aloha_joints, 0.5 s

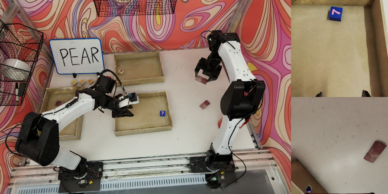R joints -1 112 110 -86 -6 28, 379 -298 173, 5 11 -99, -49 -86 -12, 58. L joints -27 87 54 -33 35 52, 247 67 104, 2 -67 -74, -100 -5 2, 39. Camera -136 -4 870, 51 -1 -86, -5 -100 -2
[-0.473, 1.522, 0.938, -0.569, 0.618, 0.912, 0.39, -0.025, 1.962, 1.927, -1.493, -0.109, 0.485, 0.58]

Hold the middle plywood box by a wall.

[-0.668, 1.192, 0.656, -0.471, 0.543, 0.693, 0.40, -0.025, 1.962, 1.927, -1.493, -0.109, 0.485, 0.17]
